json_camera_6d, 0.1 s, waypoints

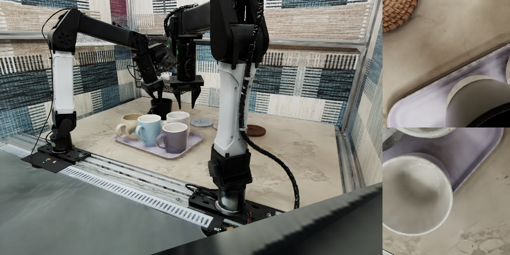R -16 -75 762, -1 86 52, 99 -6 11, 37. L -137 -112 980, 28 85 44, 49 27 -83, 6. Camera 395, 0 -93 -38
{"right": {"position": [-0.016, -0.075, 0.762], "rotation": [-0.127, -0.512, 0.849, 0.992, -0.061, 0.112], "gripper": 0.037}, "left": {"position": [-0.137, -0.112, 0.980], "rotation": [0.824, -0.446, 0.349, 0.495, 0.268, -0.827], "gripper": 0.006}}

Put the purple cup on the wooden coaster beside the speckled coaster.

{"right": {"position": [-0.016, -0.076, 0.763], "rotation": [-0.123, -0.513, 0.849, 0.992, -0.053, 0.111], "gripper": 0.036}, "left": {"position": [-0.137, -0.115, 0.979], "rotation": [0.822, -0.453, 0.344, 0.493, 0.264, -0.829], "gripper": 0.000}}
